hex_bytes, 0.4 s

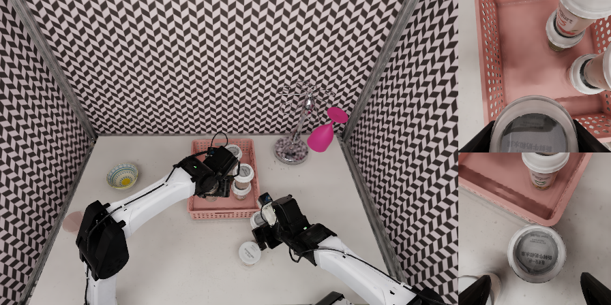R 126 792 361, -30 81 51, 86 0 52, 93. L -54 733 473, 0 87 49, 100 3 -6, 71. Camera 884, 1 76 65, 100 -1 0

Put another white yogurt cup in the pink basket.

8027FF9167FA7ED7FD01476E8039E98048007FC46B
